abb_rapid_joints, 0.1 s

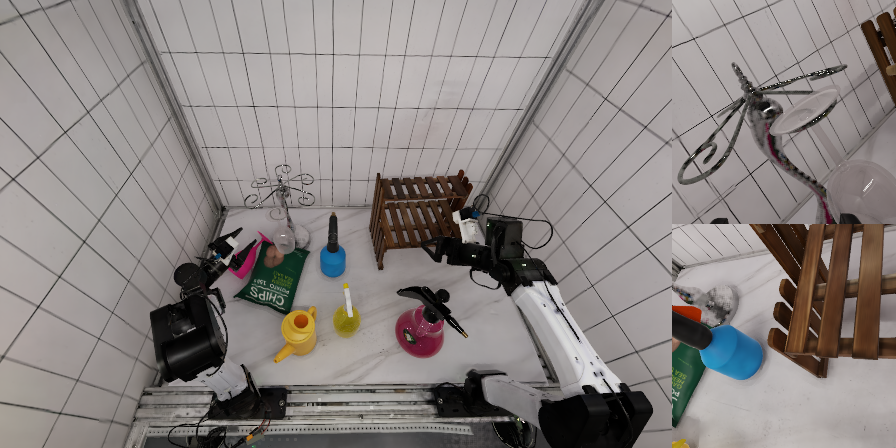R joints 2 67 65 -37 -28 13, 331 -212 281, 66 49 -56, 25 -85 -46, 93. L joints 28 93 33 80 64 11, 376 332 262, 78 -60 15, -47 -74 -48, 47. Camera -117 84 894, 65 -2 -76, -1 -100 2
T_ROB_R: MoveAbsJ [1.6,66.6,64.8,-37.3,-28.1,12.7], vmax, fine, tool0;
T_ROB_R: g_MoveTo 92.8;
T_ROB_L: MoveAbsJ [27.9,92.9,33.0,80.2,64.0,11.3], vmax, fine, tool0;
T_ROB_L: g_MoveTo 46.8;

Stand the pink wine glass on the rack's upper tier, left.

T_ROB_L: MoveAbsJ [28.0,89.8,34.7,61.8,62.6,21.5], vmax, fine, tool0;
T_ROB_L: g_MoveTo 87.3;
